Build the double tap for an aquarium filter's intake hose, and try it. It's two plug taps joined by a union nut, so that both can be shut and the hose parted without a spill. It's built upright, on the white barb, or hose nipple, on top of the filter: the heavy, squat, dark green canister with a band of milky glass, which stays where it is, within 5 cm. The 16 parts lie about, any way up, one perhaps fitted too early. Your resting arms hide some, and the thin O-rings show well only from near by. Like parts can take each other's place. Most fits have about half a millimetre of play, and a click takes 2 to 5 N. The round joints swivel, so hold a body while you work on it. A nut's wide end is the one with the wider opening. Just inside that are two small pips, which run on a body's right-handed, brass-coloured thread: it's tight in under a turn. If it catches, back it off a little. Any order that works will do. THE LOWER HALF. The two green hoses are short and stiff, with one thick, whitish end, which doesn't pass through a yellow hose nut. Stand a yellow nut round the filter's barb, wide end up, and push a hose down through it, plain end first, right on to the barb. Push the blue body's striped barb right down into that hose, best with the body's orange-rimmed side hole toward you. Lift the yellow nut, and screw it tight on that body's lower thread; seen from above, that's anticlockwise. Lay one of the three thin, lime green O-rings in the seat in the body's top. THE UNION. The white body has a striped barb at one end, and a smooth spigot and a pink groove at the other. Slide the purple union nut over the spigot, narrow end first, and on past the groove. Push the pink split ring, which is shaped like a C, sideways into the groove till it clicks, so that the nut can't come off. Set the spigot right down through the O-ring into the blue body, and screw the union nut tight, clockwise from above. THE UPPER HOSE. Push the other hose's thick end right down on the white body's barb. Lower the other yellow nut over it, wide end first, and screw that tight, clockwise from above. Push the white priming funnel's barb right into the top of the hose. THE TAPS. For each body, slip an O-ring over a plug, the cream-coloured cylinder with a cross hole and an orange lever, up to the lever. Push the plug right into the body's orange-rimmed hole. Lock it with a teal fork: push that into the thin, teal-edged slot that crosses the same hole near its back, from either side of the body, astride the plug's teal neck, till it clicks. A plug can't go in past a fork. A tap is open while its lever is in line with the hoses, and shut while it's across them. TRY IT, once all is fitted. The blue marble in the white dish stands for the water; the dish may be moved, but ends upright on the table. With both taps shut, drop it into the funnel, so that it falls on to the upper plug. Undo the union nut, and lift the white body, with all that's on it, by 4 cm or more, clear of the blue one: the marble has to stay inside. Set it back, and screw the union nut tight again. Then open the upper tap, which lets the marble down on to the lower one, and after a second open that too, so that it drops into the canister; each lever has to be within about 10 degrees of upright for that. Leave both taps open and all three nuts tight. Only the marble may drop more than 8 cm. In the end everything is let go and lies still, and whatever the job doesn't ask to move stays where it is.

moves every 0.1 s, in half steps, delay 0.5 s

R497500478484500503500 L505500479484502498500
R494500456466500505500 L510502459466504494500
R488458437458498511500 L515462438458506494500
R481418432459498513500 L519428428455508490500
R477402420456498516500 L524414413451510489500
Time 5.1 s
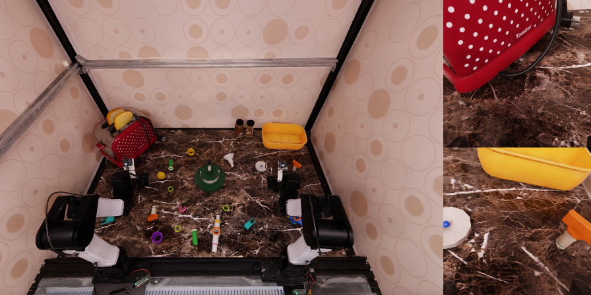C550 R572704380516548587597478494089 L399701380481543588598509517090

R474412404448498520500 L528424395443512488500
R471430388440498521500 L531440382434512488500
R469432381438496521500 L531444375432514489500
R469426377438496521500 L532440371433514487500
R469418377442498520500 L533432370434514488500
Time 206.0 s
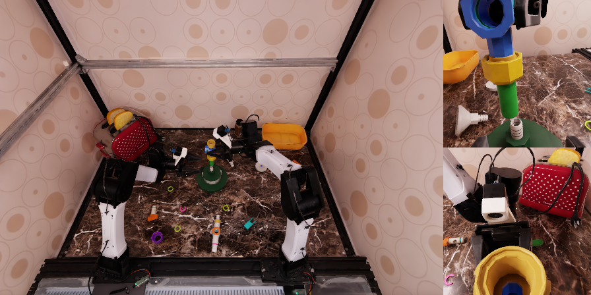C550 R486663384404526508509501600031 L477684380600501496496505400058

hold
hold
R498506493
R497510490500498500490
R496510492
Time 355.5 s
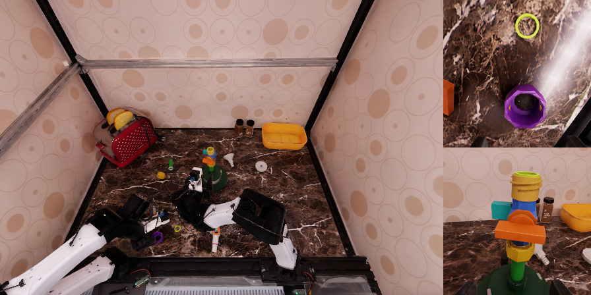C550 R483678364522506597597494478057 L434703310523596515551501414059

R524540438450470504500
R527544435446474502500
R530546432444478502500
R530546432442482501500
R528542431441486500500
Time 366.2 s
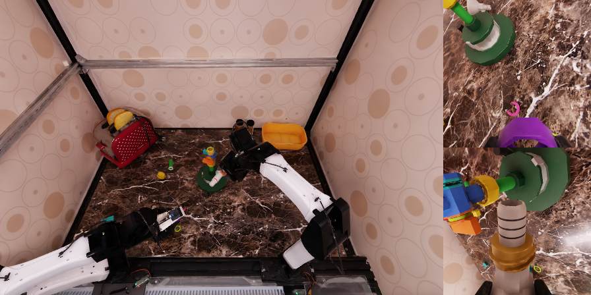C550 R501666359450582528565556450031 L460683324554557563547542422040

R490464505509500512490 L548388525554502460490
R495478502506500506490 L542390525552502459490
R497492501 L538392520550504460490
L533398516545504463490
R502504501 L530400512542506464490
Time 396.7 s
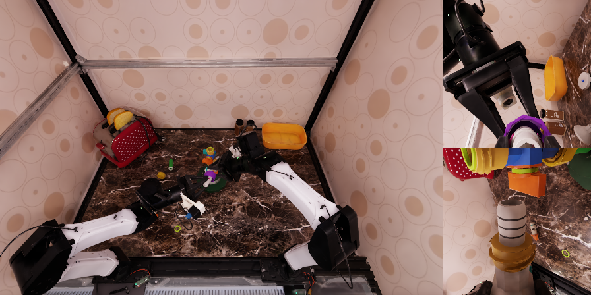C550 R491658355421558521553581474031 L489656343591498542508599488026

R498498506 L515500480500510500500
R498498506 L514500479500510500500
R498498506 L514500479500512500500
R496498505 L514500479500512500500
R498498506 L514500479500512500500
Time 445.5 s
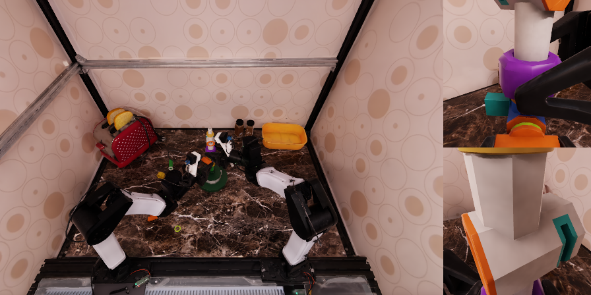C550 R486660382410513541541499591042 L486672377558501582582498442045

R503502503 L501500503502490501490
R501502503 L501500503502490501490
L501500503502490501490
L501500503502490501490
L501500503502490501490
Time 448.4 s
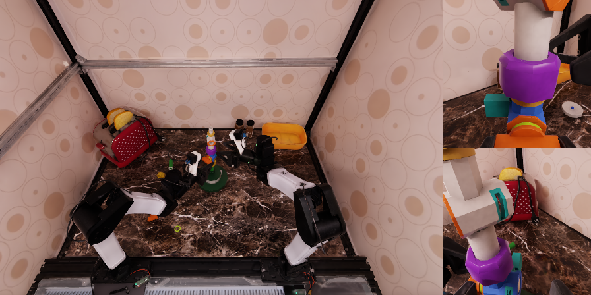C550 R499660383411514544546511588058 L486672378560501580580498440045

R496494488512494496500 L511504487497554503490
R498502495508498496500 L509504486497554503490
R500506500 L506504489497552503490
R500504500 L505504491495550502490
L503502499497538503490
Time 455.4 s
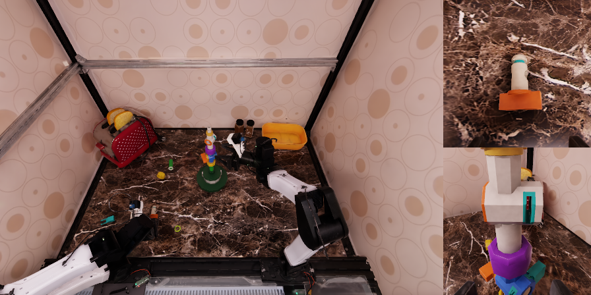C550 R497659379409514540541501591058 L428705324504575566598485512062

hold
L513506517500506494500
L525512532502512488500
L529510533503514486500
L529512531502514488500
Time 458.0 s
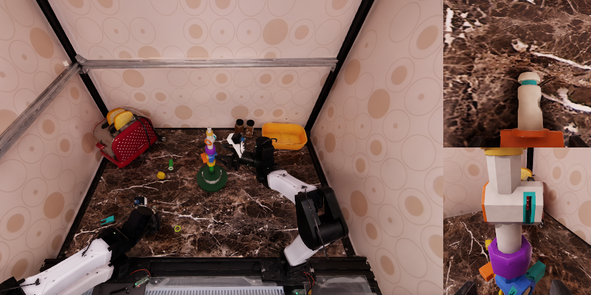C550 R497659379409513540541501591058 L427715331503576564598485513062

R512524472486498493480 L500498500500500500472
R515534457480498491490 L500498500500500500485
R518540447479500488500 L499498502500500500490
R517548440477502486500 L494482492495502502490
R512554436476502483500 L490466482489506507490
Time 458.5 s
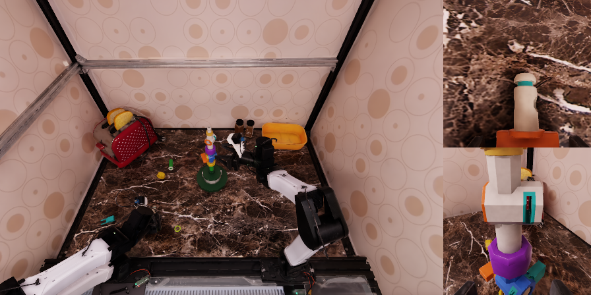C550 R497659379409514540541501591053 L427714332504576565598484513056

R505562432476504479500 L474460484492514504490
R502568429474506476500 L459462490497522501490
R504556453481506481500 L466488488494520504490
R501558456483508477500 L468498489494514504490
R495562454485508476500 L464502494494504504490
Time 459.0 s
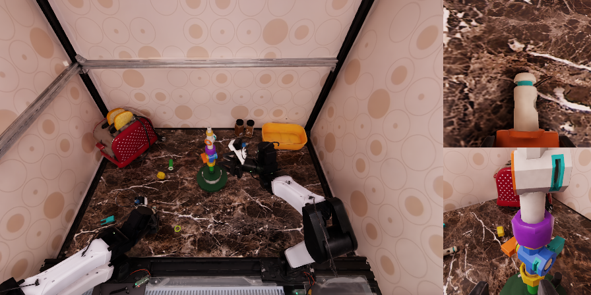C550 R500663370410522538541509591039 L427714331504577564598485512045

R492558455486506478500 L459494503500494500490
R487556453489508477500 L480492504
R479556457491510478500 L504494501502510501490
R478552459493510478500 L510494501502510501490
R476552460494512481500 L508494501502506501490
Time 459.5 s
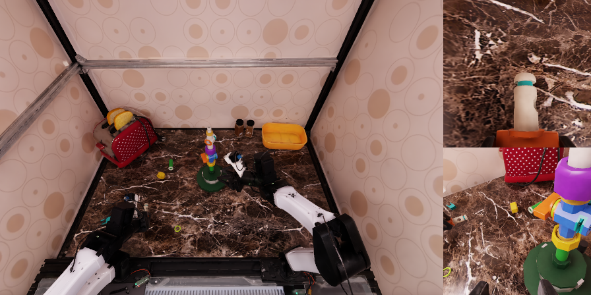C550 R499671357414536535543516589039 L418708331505576564598484511045

R472552465496514480500 L506494502
R467552461496512482500 L504496501
R461548465498510482500 L502496501
R460550469500512483500 L502496501
R461552474500510483500 L502496501
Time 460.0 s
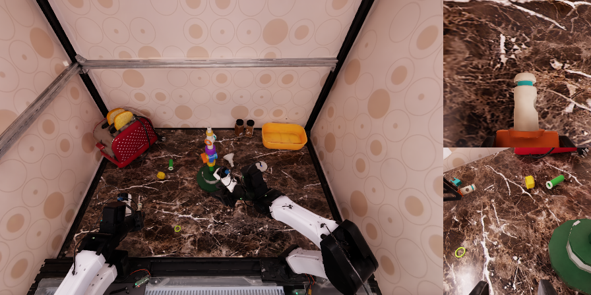C550 R492681344419550532544514589039 L413707332502576565598485515045

R458552475502510484500 L502496501
R455550476503510486500 L501496503
R459540484504510489500 L501496503
R455534484505508491500 L499496502
R450528487507508492500
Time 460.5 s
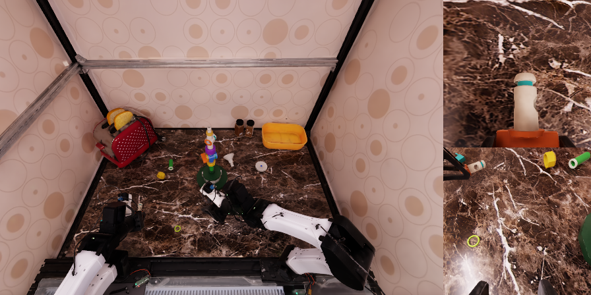C550 R483689333425559530543511589039 L414707331502576565598485514045

R455514495506508496500
R453510496507506498500
R456508499506508500500
R456510497506506500500
R459512496504504499500
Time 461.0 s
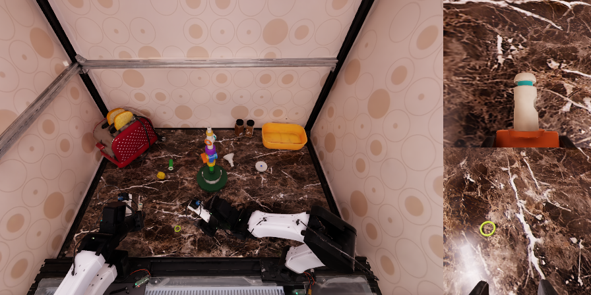C550 R476700323432568528543506590039 L414707332503576565598485513045

R463508502504504501500
R465506505504502501500
R467504503
R475502506
R476504509
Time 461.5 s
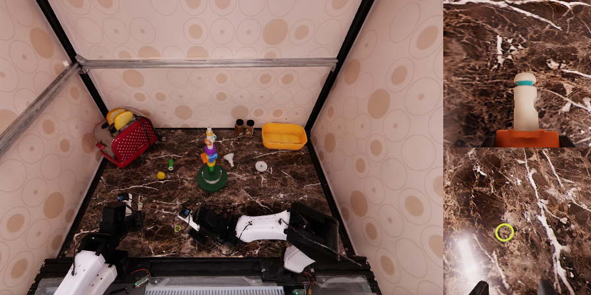C550 R469704318435570528542502591039 L414707332503576565598485513045

R475508510501504503500
R475510512
R473510510502502501500
R478504509
R480500508
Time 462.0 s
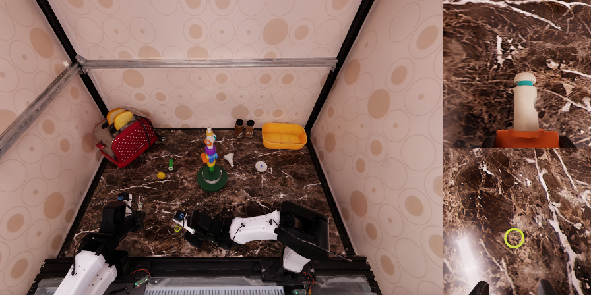C550 R465706316436571528540501592039 L414707332503576565598485513045

R484500509
R484500509
R484500509
R484500509
R488498509
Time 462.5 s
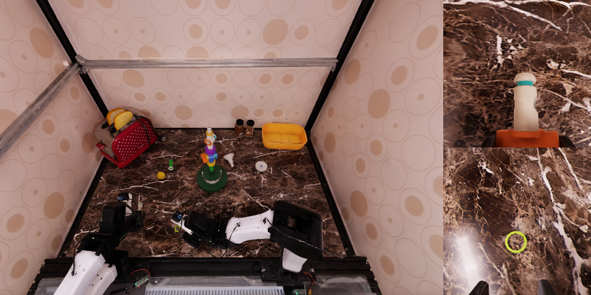C550 R464708316436572527540501592039 L414707332503576565598485513045

R494498506
R497498503
hold
hold
hold
hold
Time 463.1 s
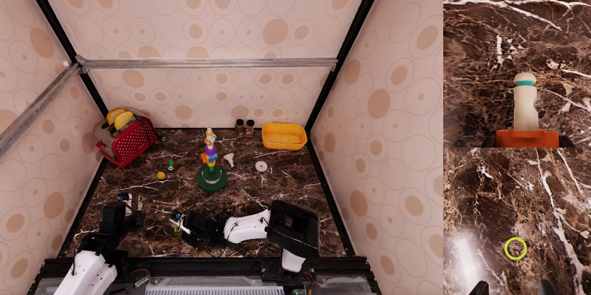C550 R462708317436571528541500591039 L414707332503576565598485513045

R485508507499500502500
R472514514501500504500
R472514514
R478516514
R481512512
R481514512
R486514510
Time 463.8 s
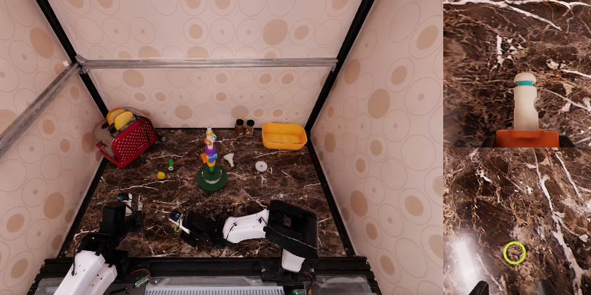C550 R460709318436571529541500591039 L414707332503576565598485513045

R490514509500500500500
R490512509
R490512509
R492514510499498497500
R495512507
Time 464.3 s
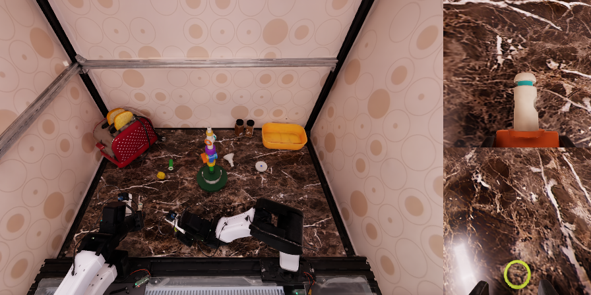C550 R456714319435570529541500591039 L414707332503576565598485513045

R498508506
R505506504
R505506504
R505506504
R505506504
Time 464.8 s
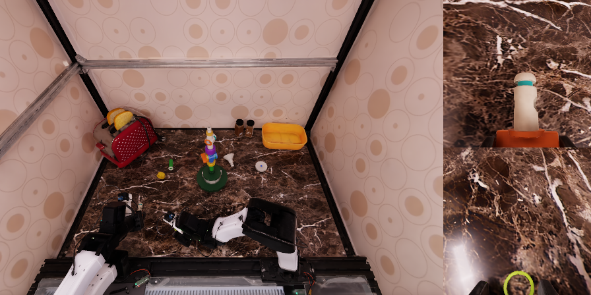C550 R454716320435570529541500591039 L414707332503576565598485513045

R506506502
R504506499
R503504497
R503504497
R504504499
R504504499
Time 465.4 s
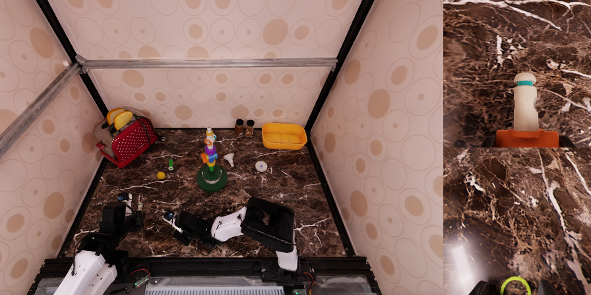C550 R453716321435570530542500591039 L414707332503576565598485513045

R503502499
hold
hold
hold
hold
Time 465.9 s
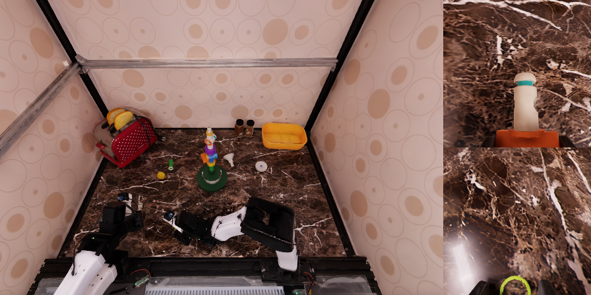C550 R453716321435571529541500591039 L414707332503576565598485513045

R502500501500502500481
R502502501500502500481
R502502501500502500489
hold
hold
hold
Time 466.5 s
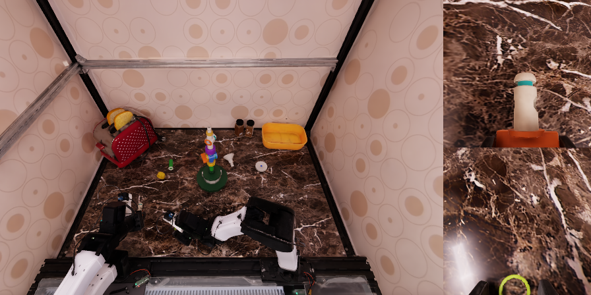C550 R454717321436571529541500591034 L414707332503576565598485513045

R502502501500500500506
hold
R507492498499500497500
R513484494498500493500
R518464491491502495500
R524446491486502497500
R535430495480506504500
R543420498476508509500
R559420501470512508500 L513482505510496501490
R573430498464512506500 L525464509521490505490
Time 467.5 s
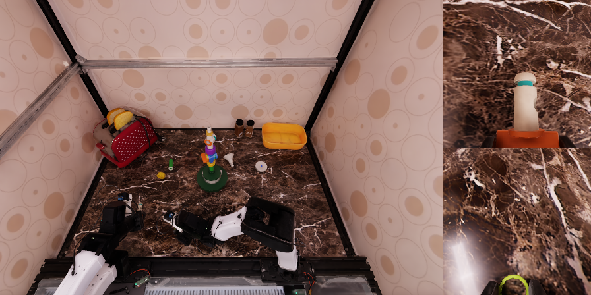C550 R454717321437572528541500591023 L414707332503576565598485513045

R586434496458514504500 L556438515535496504490
R591432496454514503500 L566422523542496500490
R580434494454512503500 L559424525543494498490
R571436491456508504500 L552430527539492497490
R556434490459506507500 L548436525537492498490
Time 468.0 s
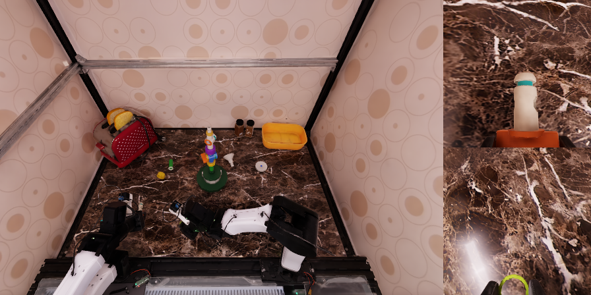C550 R462704322436573524546511588023 L416706332504574567598485510045

R536442487470504507500 L530450523529490497490
R532436492473504510500 L537446521529494497490
R532430499473506512500 L544444520531498496490
R536418506470508513500 L564438516532508499490
R530424506476506513500 L550448515527504497490
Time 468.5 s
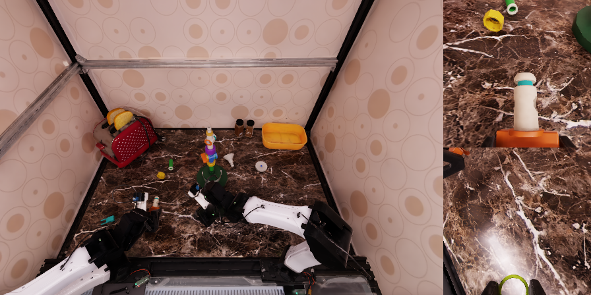C550 R477692327437576515556532576023 L434695332515560579599486492045

R531414509474508514500 L567434515533508497490
R540406514469510515500 L591420513540516499490
R536404517469512515500 L602418510542520500490
R531414515472510514500 L591418513540516499490
R525436502471506509500 L578420513538512494490
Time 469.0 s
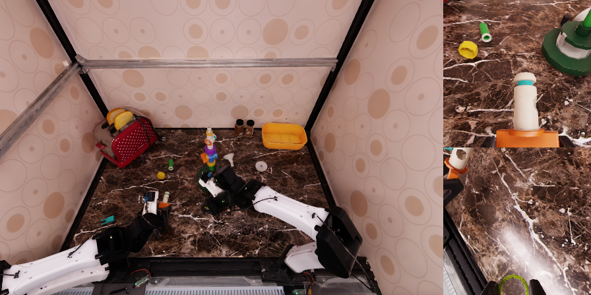C550 R486681332434575508561547563023 L447687334521547586598489482045

R516460491473500505500 L556432509530508493490
R515460495475502506500 L559434508530510493490
R515456501478504507500 L566436506531512496490
R514446509478506509500 L577438504532514499490
R509456503484502509500 L558448503526510498490
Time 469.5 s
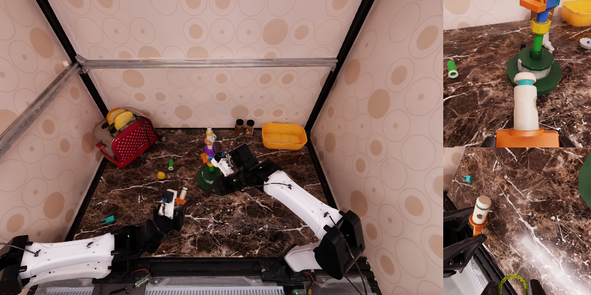C550 R492667340430571507564558551023 L464679334532534588594497466045

R509452505482504509500 L547456504520508496490
R512450508478504509500 L543470504515506499490
R511442517480506510500 L534482501511504500490
R510442518480506510500 L522490499506504500490
R507452511482506509500 L509490499
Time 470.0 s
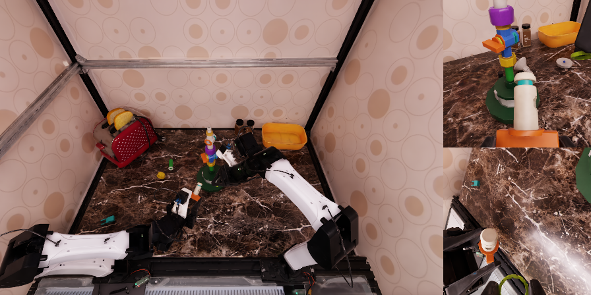C550 R495660344428570503564565540023 L477670335541520589590505457045

R504456514487506508500 L506490500
R484482503493504508500 L504492499
R470498496497502508500 L504492499
R462510493500500506500 L504494499
R467506491502498507500
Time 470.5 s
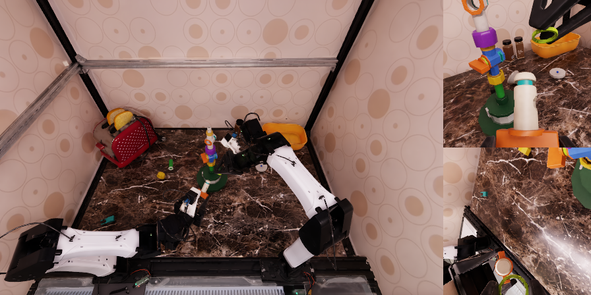C550 R497652351426567502565570530023 L483667336544515589589510455045

R478500490502498505500
R486500487
R488500479
R490500475
R492492474503498503500
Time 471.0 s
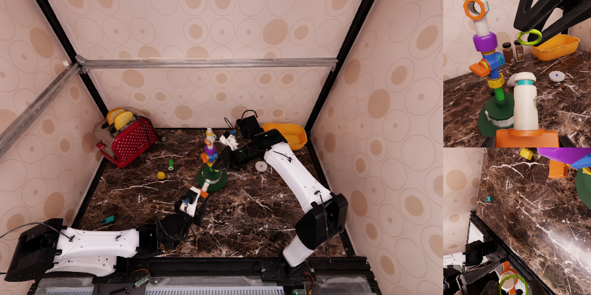C550 R494652353425566501564573525023 L484666336544513589589509455045

R493484477505496504500
R493484477505496504500
R495486477505496504500
R498486480505498504500
R500482483505498504500
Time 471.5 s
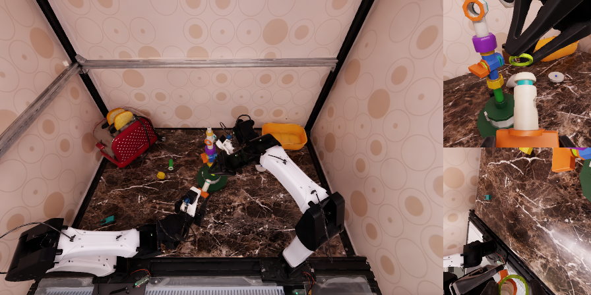C550 R491657351425566500564573524023 L484666336544513589589509454045

R500480487504498506500
R500478487504498506500
R501480485505498504500
R501480485505498504500
R500482487505498504500
